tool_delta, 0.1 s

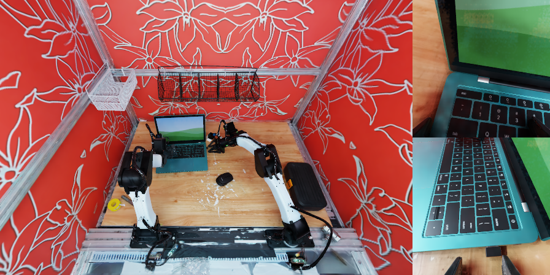R 22 855 632, -83 56 0, 1 1 100, 36. L -259 851 618, -9 66 75, 97 -10 21, 96. Camera 870, 0 76 65, 100 0 0

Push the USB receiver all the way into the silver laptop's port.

R507508483496500498499 L499510499498500501500
